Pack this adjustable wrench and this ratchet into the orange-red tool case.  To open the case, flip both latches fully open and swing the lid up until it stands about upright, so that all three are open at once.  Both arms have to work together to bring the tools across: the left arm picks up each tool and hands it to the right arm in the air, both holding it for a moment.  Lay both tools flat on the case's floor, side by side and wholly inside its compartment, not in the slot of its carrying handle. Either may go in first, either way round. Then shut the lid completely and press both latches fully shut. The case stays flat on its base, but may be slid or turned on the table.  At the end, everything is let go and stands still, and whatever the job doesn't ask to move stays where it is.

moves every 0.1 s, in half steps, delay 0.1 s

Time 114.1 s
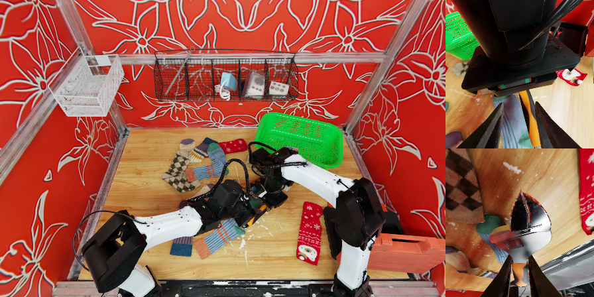C550 R535701345493599488563495422024 L526691342571558539546504411050

R483490525503532508490 L446540477480486517500
R484490521503528508490 L427526463483488514500
R486492514501524507490 L425512459486492511500
R493498507499520504490 L417498473491486506500
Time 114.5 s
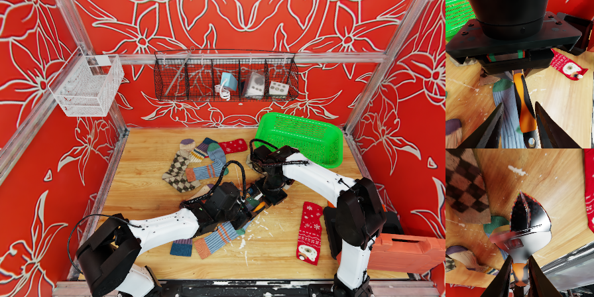C550 R534700347489599490558499419024 L520693339567563539549502413050

R497498503497516500490 L410500486491480506500
R500500500499512499490 L424518488490482510500
R524492513499508499490 L422520501491474508506
R548488526 L418524514491466508506
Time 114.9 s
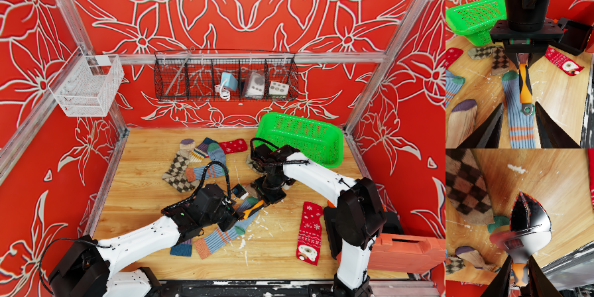C550 R533700348486599491552499415024 L510688338566561545555502417051

R547488524 L425528515490468507500
R562486512499500496490 L424520520491466506500
R572488496497500497490 L422518521493464504500
R567488488 L426522517493468504500
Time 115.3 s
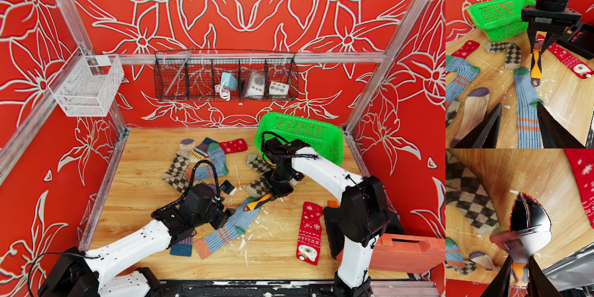C550 R540698354485599492546500411024 L500687341559560554567501426055

R578488473497504497490 L426520517493466504508
R582486461499508496490 L429520517493466504508
R585490452499510496490 L426520517493466504500
R586490456500512497490 L422520518494464503500
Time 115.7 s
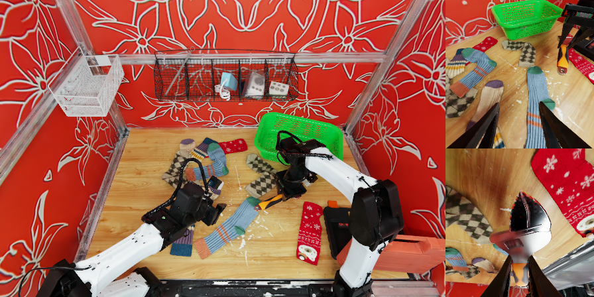C550 R552697352485599492539499408024 L491686345550559563578501437063

R589492459500512497490 L421520520494464503500
R585496461500512497490 L424522517493464501500
R586496459500512497490 L424520517493464501508
R585496458500512497490 L424520517493464501508
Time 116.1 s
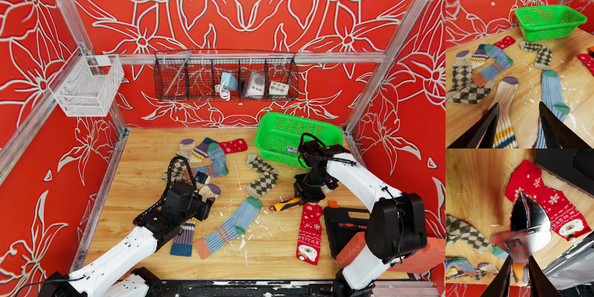C550 R566695348484598495527499404024 L481685350540557572587501451065

R584496456499512496490 L425520515493466501500
R584498456497510497490 L445522507492476503500
R584500451496510496490 L467524498492486503500
R582500449494510497490 L483526491490492504500
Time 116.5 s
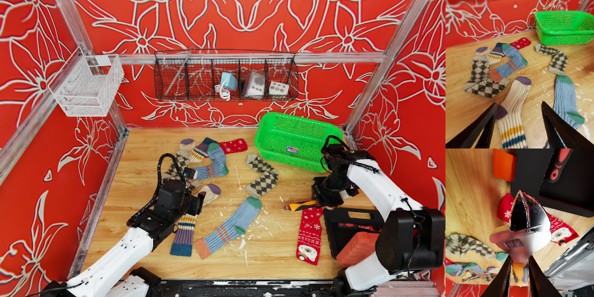C550 R580694345483598499514501401024 L472684353530556577593500464070

R579500447494510497490 L487526490490494504500
R579500447494508497490 L487526490490494504500
R577502447494508497490 L487524490492496503500
R575506445493508499490 L490522490492496503500
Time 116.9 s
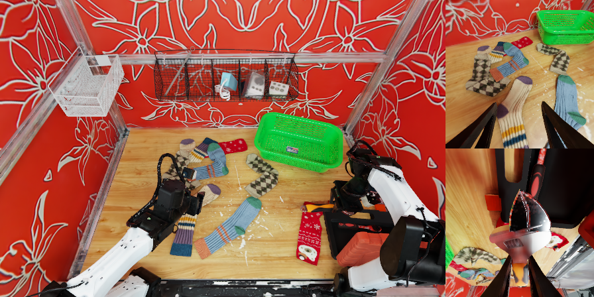C550 R594693341482598502500502400024 L471685353529557577594500465070

R574508444493508499490 L493518493494498503500
R571510444493506499490 L494508497
R568516441493498499490
R567522439493490499490
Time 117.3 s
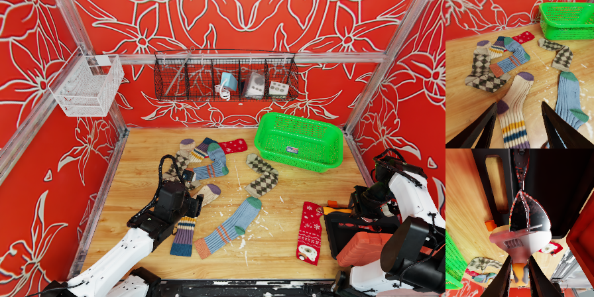C550 R608693336483598504488502401024 L470687352527559576594500466070

R555524442493486499490
R555528442493484499490
R555536442494482500490
R553538448493484501490
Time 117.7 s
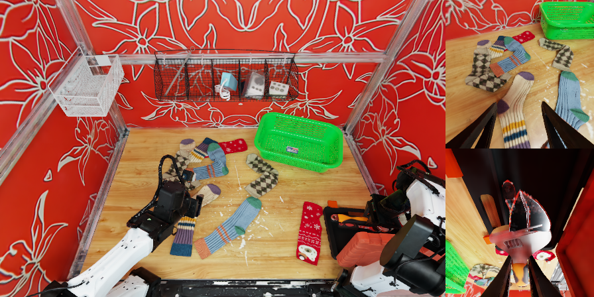C550 R619695329483598505485502401024 L470688352527560576594500467070

R550552451492482500490
R544562456493482501490
R527554465494482500490
R514558475494484500490
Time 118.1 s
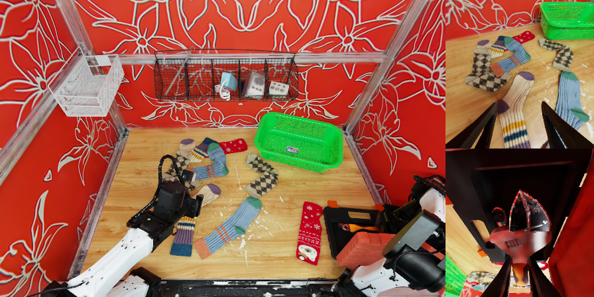C550 R628701323483598504486501401024 L470688352527560576594500467070

R503558483496486499490
R497552486496488501490
R494550486496490501490
R496544490496490501490
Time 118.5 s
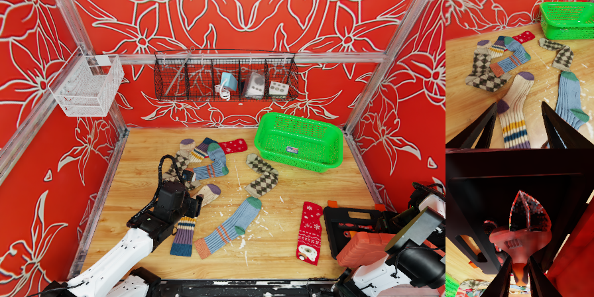C550 R630708321483599503489501401024 L470688352527560576594500467070

R494542489496490501490
R493540487494492503490
R492536486494492503490
R490532484494492503490
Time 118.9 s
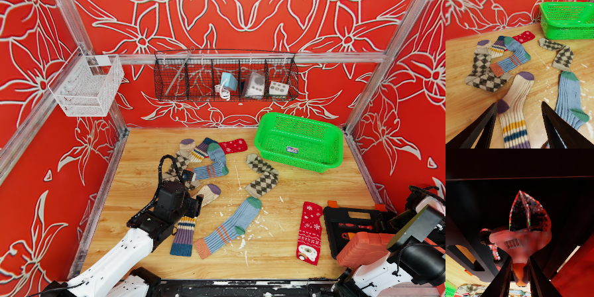C550 R630712321484599503489501401024 L470688352527560576594500467070

R490532484494492503490
R489532483494492503490
R489534483494492503490
R489528483494492503490
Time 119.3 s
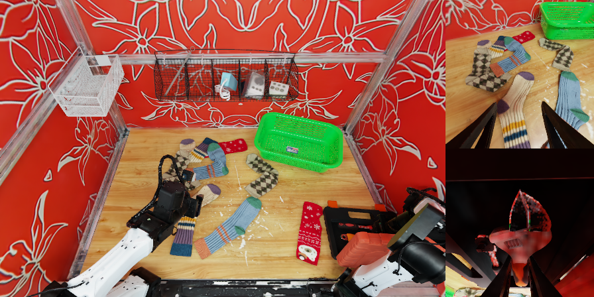C550 R630715322484599503490502401024 L470688352527560576594500467070

R489522483493492504490
R489516483493494504490
R489514483493494504490
R489514483493494504490
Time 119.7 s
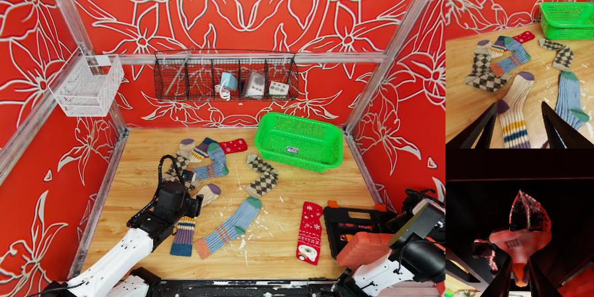C550 R630716322484599503490502401024 L470687352527559576594500467070

R489514483493494504490
R489512483494494503490
R490508487496496501490
R494504491
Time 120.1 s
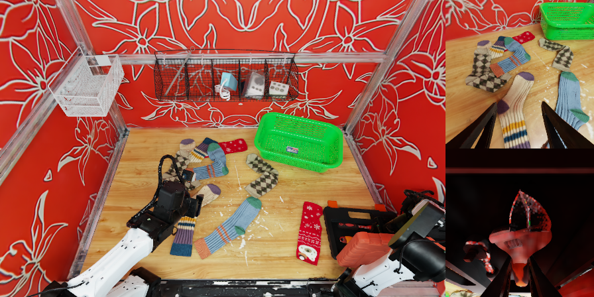C550 R629718321483599502492500400024 L470687352527559576594500467070

R494504491
R494504494
R494502494
R494502494
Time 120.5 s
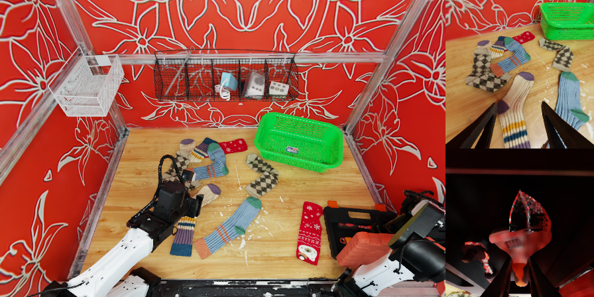C550 R630718320484599502493500400024 L470687352527559576594500467070

R494502494
R494502494497500503517
R494502494497500503517
R496500496497500503516
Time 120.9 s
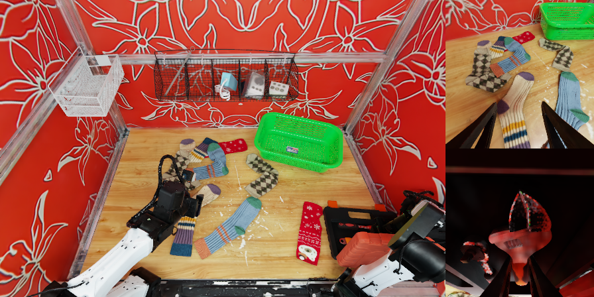C550 R629718320484599501493500400032 L470687352527559576594500467070

hold
hold
R503500503
R504500504
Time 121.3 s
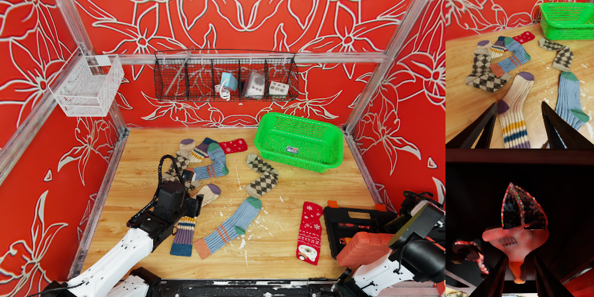C550 R628718319482598500493499400040 L470687352527559576594500467070

R504474504
R504450504
R507406513
R510372521
R504354521510502487500
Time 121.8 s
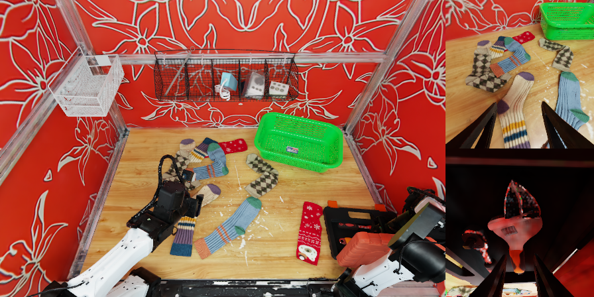C550 R629712320481598499493497400040 L470687352527559576594500467070

R491356514511504483500
R479370504514504475500
R480378503517506466500
R484380504521508459506
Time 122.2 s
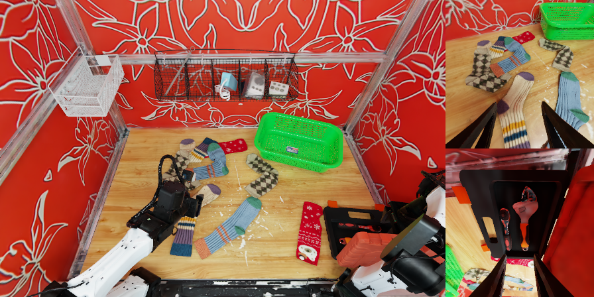C550 R629691323490599506492505400040 L470687352527559576594500467070

R490378507526510455506
R496376510528512452506
R499376510528512452500
R503382506527514453500
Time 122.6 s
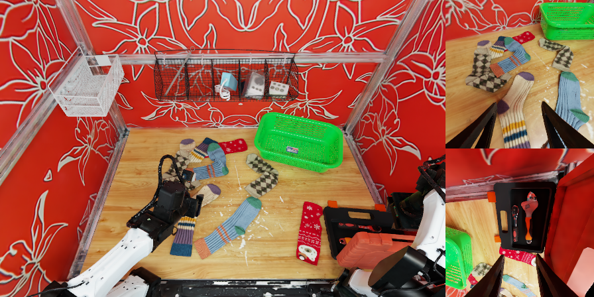C550 R626674323511598516493517402047 L470687352527559576594500467070

R506388500527514453500
R507424476517512466500
R509454455509510477500
R509474463506506486500
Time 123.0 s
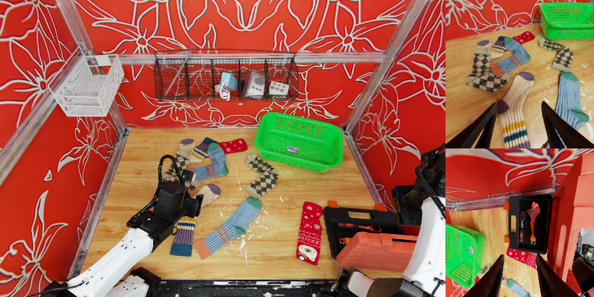C550 R624662321528593523493526404048 L470687352527559576594500467070

R509484463501504490500
R507490467500498492500
R506492466500498492500
R503490477501496490500
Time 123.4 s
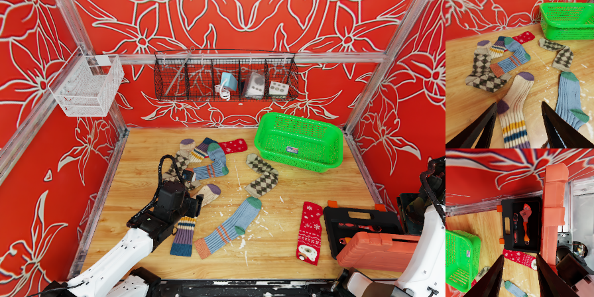C550 R625661314529594519489523403048 L470687352527559576594500467070

R503490483503494492500
R506490486504494490500
R506492486504496490500
R503492489504494490500
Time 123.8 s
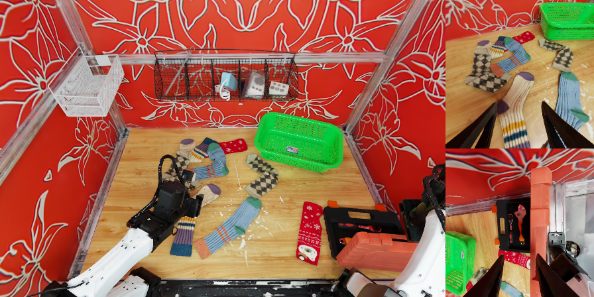C550 R624661310530594517490520403048 L470687352527559576594500467070

R503490489506496492500
R506490489504496493500
R504490490506496492500
R504490499506494492500
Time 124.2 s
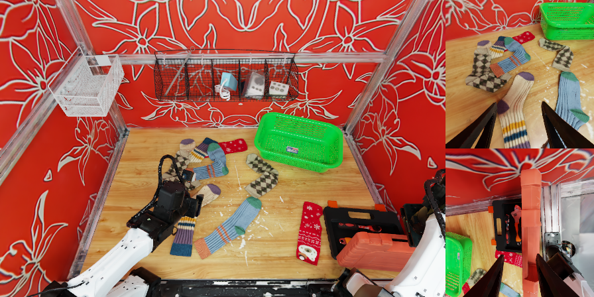C550 R624662307530594515490518402048 L470687352527559576594500467070

R503490503509494492500
R504488507509496492500
R506488509509496492500
R504488510510496493500
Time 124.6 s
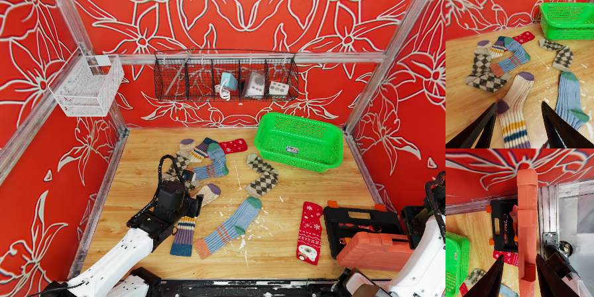C550 R624662306530595514490517402048 L470687352527559576594500467070

R506488511510496493500
R506488511510498493500
R507490510507498493500
R506494509506500494500
